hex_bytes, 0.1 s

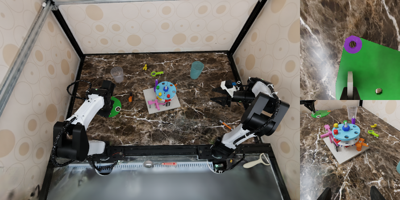R 330 745 427, -87 37 33, 35 -1 94, 55. L -272 833 369, -24 97 11, 31 -4 95, 6. Camera 923, -2 88 47, 100 2 0

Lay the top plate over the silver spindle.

8008008008008008006617F78516F37F0804838FFF
